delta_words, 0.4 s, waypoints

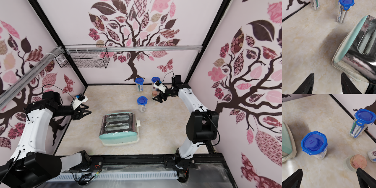R 113 581 479, -72 61 34, 43 1 90, 91. L -351 544 320, 56 70 45, 63 -1 -77, 47. Camera 796, -1 77 64, 100 1 0

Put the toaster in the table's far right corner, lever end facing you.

R left 104 up 29 near 142 tipnear 2 ccw 16 tipright 9 open 1 L right 0 tipaway 0 close 1
